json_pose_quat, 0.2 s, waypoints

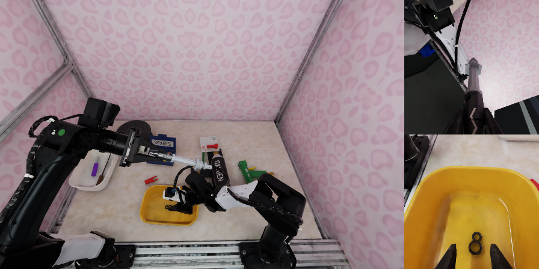R 175 73 62, 0 82 -57, 100 0 0, 38. L 182 71 420, -11 -95 -29, 79 -26 56, 22. Camera -105 -28 828, 66 -4 -75, -2 -100 3
{"right": {"position": [0.175, 0.073, 0.062], "rotation": [0.327, -0.626, -0.627, -0.328], "gripper": 0.038}, "left": {"position": [0.182, 0.071, 0.420], "rotation": [0.515, 0.734, 0.325, -0.301], "gripper": 0.022}}

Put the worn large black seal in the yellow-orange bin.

{"right": {"position": [0.175, 0.071, 0.064], "rotation": [0.323, -0.628, -0.628, -0.328], "gripper": 0.039}, "left": {"rotation": [0.514, 0.734, 0.325, -0.302], "gripper": 0.000}}
